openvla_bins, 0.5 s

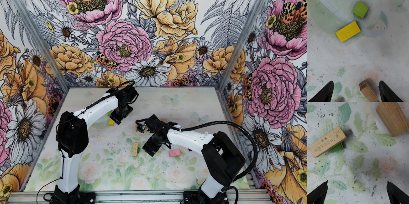R -8 224 872, -29 44 85, 56 -64 53, 93. L -180 86 936, -16 43 89, 59 -68 44, 72. Camera 884, 0 -65 -76

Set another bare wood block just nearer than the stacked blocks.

93 129 128 129 98 87 254 110 116 141 126 96 90 200
